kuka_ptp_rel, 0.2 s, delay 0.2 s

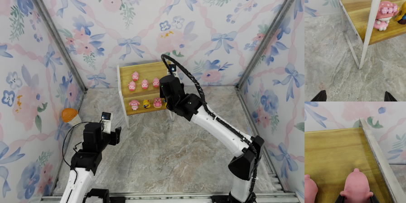R joints 44 110 115 -32 40 17, 461 -16 352, 93 1 -36, 1 -100 1, 24. L joints -4 49 40 -24 7 4, 302 262 210, 82 -18 -54, -22 -98 -1, 69. Camera -79 63 907, 61 1 -79, -1 -100 -2

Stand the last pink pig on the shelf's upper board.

R: PTP_REL {A1 0.07, A2 -0.02, A3 -0.02, A4 -0.13, A5 0.06, A6 0.04}
R: GRIP(20.0)
L: PTP_REL {A1 0.02, A2 -0.08, A3 -0.04, A4 -0.02, A5 0.01, A6 0.01}
L: GRIP(69.8)
